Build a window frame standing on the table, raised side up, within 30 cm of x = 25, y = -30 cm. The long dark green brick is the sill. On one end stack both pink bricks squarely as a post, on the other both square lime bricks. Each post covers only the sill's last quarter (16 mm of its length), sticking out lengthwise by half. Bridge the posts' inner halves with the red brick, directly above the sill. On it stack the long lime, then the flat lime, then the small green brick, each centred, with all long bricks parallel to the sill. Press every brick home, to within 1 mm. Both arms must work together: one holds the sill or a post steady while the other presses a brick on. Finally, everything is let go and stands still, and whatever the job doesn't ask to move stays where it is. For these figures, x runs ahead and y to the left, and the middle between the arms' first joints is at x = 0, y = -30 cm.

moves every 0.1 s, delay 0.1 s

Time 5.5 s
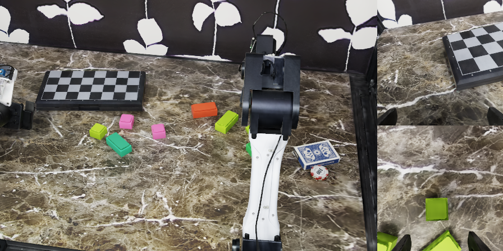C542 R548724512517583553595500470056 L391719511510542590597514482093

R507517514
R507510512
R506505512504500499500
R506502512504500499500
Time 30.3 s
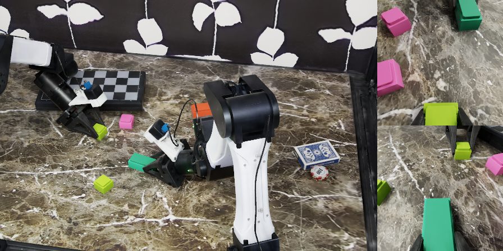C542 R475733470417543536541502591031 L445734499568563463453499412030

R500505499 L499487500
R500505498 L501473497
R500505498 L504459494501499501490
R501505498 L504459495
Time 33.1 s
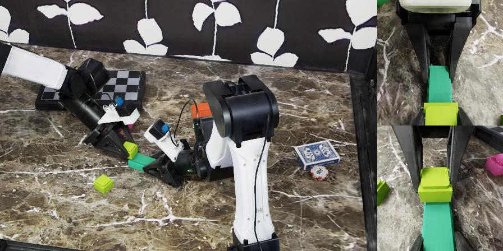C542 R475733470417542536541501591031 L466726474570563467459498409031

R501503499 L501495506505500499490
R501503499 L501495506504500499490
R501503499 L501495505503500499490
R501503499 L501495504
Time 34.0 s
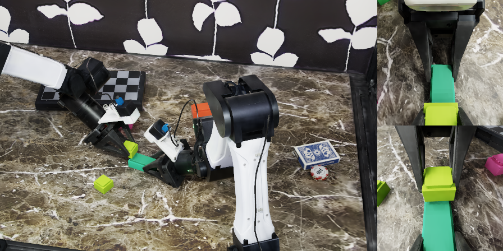C542 R475733470417542536541501591031 L466726476570564469459500409031

R501503499 L501498501
R501503499
R501503498
R501503499
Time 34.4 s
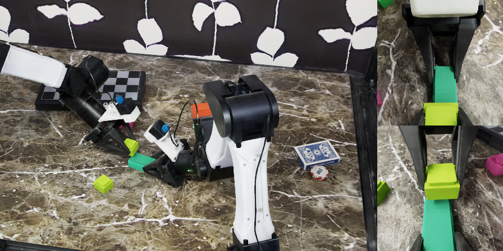C542 R475733470417542536541502591031 L467725476570564469459502409031

R501503499 L500502497
R501503499 L501504495499501501490
R501503499 L500506495
R501503498 L500508495498500502490
R501503498 L499510496497500502490
R500503498 L498512496497500503490
R501503499 L498512496497500503490
R501503499 L498511496497500502490
R501503499 L498511496497500502490
R501503499 L498511496497500502490
R501503499 L498511496497500502490
R501503499 L498511496497500502490
R501503499 L498511496497500502490
R501503499 L498511496497500502490
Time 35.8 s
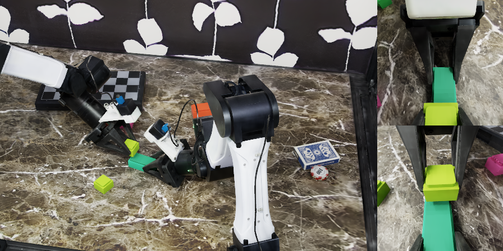C542 R475733470417542536541502591031 L467726475570564469458501409031

R501503499 L498509496498500502490
R501503499 L499506497
R501503499 L499503498
R501503499
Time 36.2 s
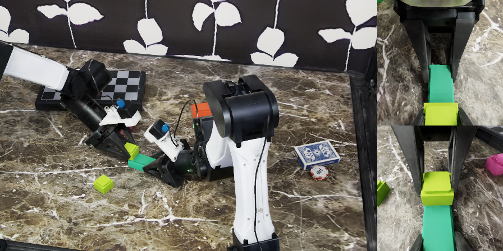C542 R475733470417542536541502591031 L467727475569565468458499409031

R501503499
R501503498
R501503498
R501503499
R501503499 L501501500
R501503499 L501500499
R501503498 L502500499
R501503498 L502501499
R501503499
R501503499
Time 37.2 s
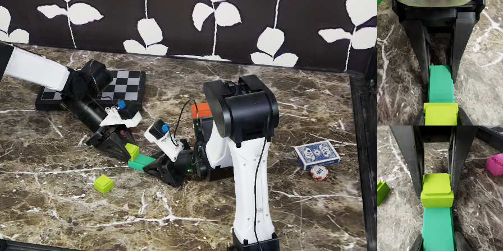C542 R475733470417542536541502591031 L467728474569565468458500409031

R501503498
R501503498
R501503498
R501503499
R501503499
R501503499
R501503498
R501503498
R501503499
R501503499
R501503499
R501503498 L498504499499501501490
R501503498 L497508498498500503490
R501503498 L495512497498500504490
R501503499 L494514496497500505490
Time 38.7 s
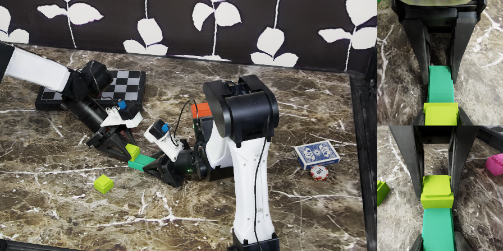C542 R475733470417542536541502591031 L467729474569565468458499409031

R501503498 L493514496497500505490
R501503499 L493514496497500506490
R501503499 L493514496497500506490
R501503499 L493514495497500506490
R500503499 L493514496497500506490
R500503499 L493514496497500506490
R501503499 L496507498499500503490
R501503499 L499500500500501500490
R501503499
R501503499
R501503499
R501503499
R501503499
R501503499
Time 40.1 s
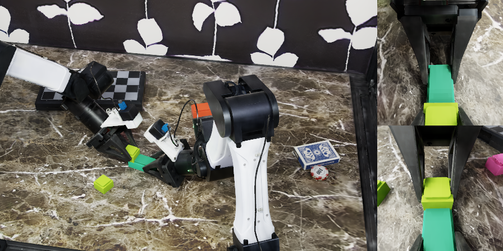C542 R475733470417542536541501591031 L467729474569565467458498409031

R501503499
R501503499
R501503499
R501503499
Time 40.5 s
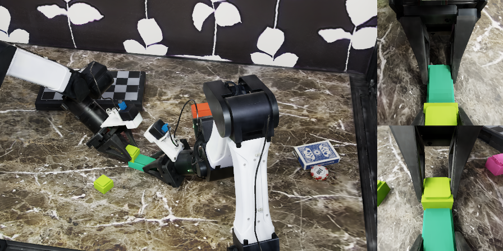C542 R475733470417542536541502591031 L467729474569565467457499410031

R501503499
R501503499
R501503499
R501503499 L500500499500499501514
R501503499 L500500499500499501514
R501503499 L500500500500499500513
R501503499 L502496501
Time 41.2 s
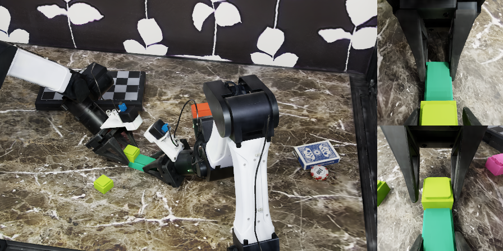C542 R475733470417542536541501591031 L466731474567566466458496410043

R501503499 L504493502501500497500
R501503499 L504492503501500497500
R501503499 L500488504502500497522
R501503499 L496484506501500497522
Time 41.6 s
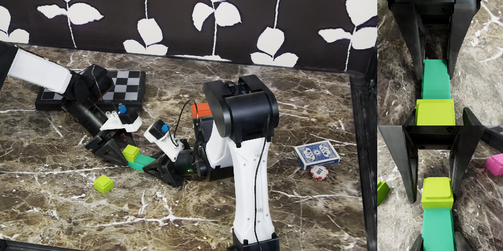C542 R475733470417542536541501591031 L466731473567566466458496410054

R501503499 L490471508501501497511
R501503498 L486457510502503497500
R501503498 L484443507503506496500
R501503498 L484434500503510495500
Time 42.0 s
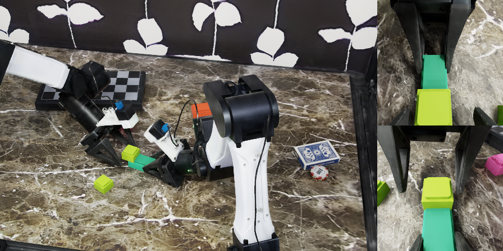C542 R475733470417542536541502591031 L462726476565567465457495410065

R501503498 L478451482501512495500
R501503499 L470471469499512496500
R501503499 L466487464498511498500
R501503499 L469497467498510498500
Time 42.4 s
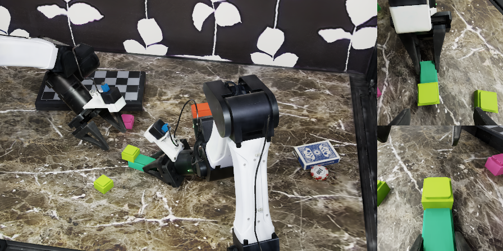C542 R475733470417542536541502591031 L455716471563566459447497415065

R500503498 L475499474500509497500
R500503498 L480500479501508496500
R501503499 L484499484502507496500
R502503499 L487497488502505496500
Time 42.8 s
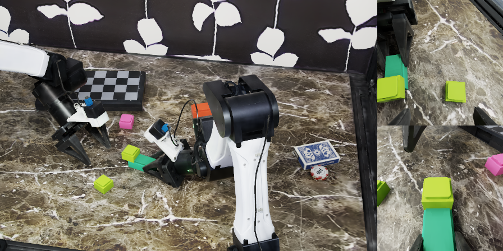C542 R475733470417542536541502591031 L448720464559566453441496420065

R501503499 L490494491502504496500
R501503499 L492495493502503497500
R501503499 L495496496501503497500
R501503499 L495498496501502498500
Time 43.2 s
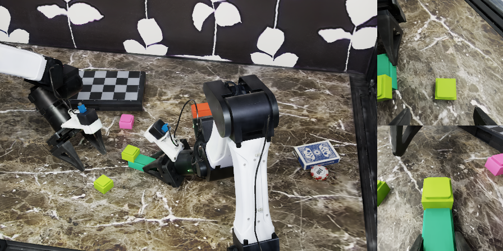C542 R475733470417542536541502591031 L446721462558565452438497422065

R501503498 L495500497501502498500
R501503499 L495502496
R501503499 L496502498500502498500
R501503499 L497500500
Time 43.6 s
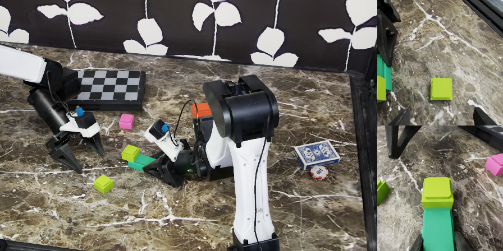C542 R475733470417542536541502591031 L445722460558565451436498423065

R501503499 L498499501
R501503499 L498499501
R501503499 L498499501
R500503498 L498499500
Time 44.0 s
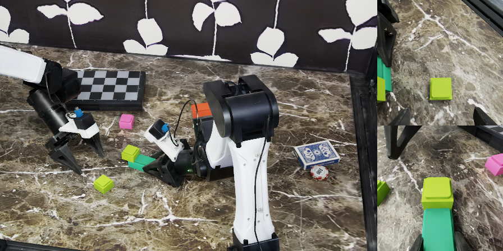C542 R475733470417542536541502591031 L445723461558565451435500424065

R501503498 L498499500
R501503499 L499498499
R501503499 L500498499
R501503499 L500498499
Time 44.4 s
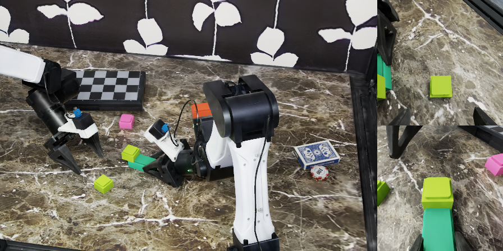C542 R475733470417542536541502591031 L445723461558565450435499424065

R501503499 L501498499
R501503499 L501498500
R501503499 L501498501
R501503499
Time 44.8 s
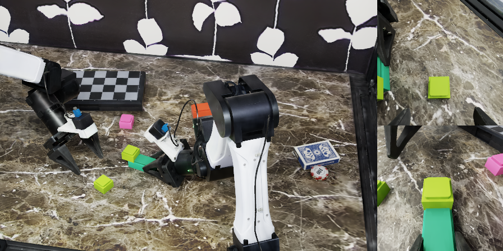C542 R475733470417542536541502591031 L445723460558564450435499424065

R501503499
R501503498
R501503499 L506506496
R501503499 L512513490
R501503498 L517519487
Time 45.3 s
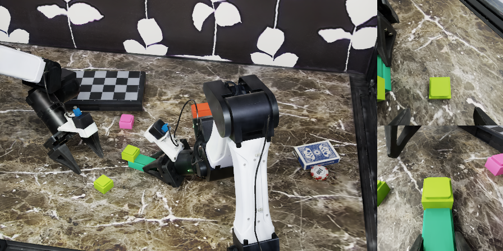C542 R475733470417542536541502591031 L445723461559564450436499423065

R501503498 L517521485
R501503498 L516518490
R501503499 L512517494
R501503498 L510516496
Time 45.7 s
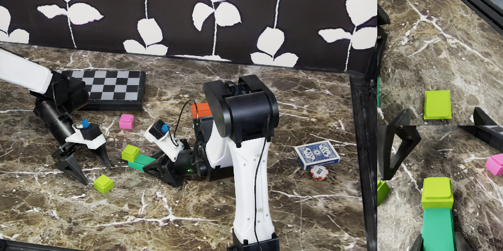C542 R475733470417542536541502591031 L450728456558564449435499424065

R501503498 L508514495
R501503498 L508513495
R501503499 L507512495
R501503499 L506513496
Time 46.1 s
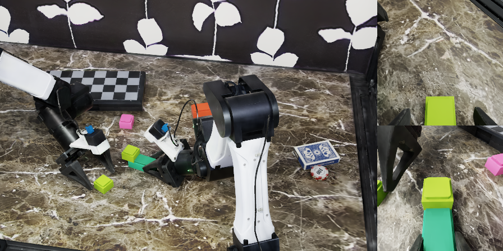C542 R475733470417542536541502591031 L451730455558564450436499423065

R501503498 L505513495
R501503498 L504511496
R501503498 L503508496
R501503499 L502506497
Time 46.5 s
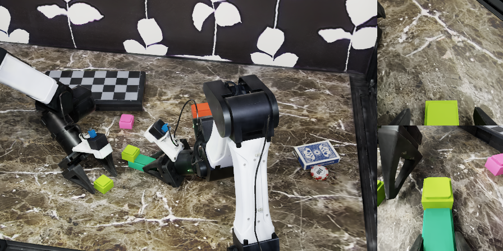C542 R475733470417542536541502591031 L452733455558564450436499423065

R501503499 L501505496
R501503498 L501505496
R501503498 L501505495
R501503498 L501504496
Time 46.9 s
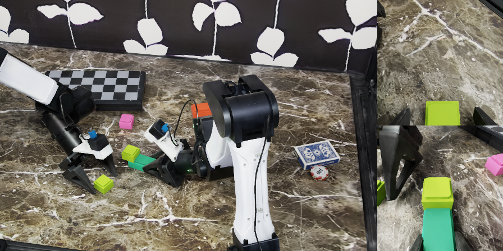C542 R475733470417542536541502591031 L452733455559564450436499423065

R501503499 L501502498
R501503499
R501503498
R501503498
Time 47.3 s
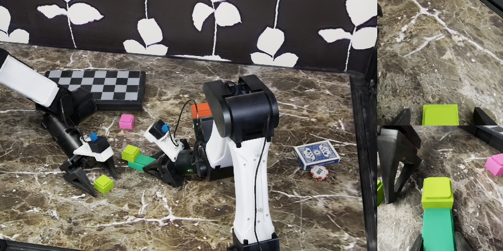C542 R475733470417542536541502591031 L453734454559564451436499423065

R501503498
R501503498
R501503498
R501503499 L500500500500500500460
R501503498 L500500500500500500460
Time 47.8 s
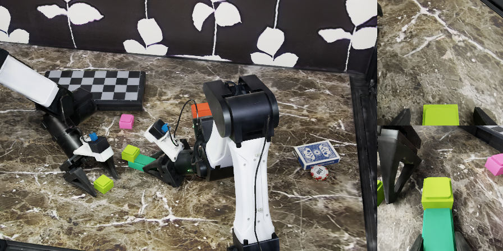C542 R475733470417542536541502591031 L453734454559564451436499423046

R501503498 L500500500500500500460
R501503499 L500500500500500500470
R501503499 L500500500500500500470
R501503499 L500500500500500500470
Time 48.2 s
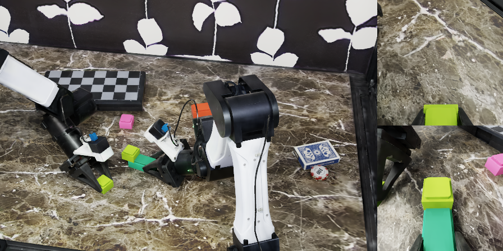C542 R475733470417542536541502591031 L453734454559564451436499423031

R501503499
R501503499
R501503498 L500495500
R501503498 L500490500
R501503499 L500474500
R501503499 L500459500
R501503498 L504445508502498499490
R501503498 L507439515503496498490
R501503498 L511452525502492499490
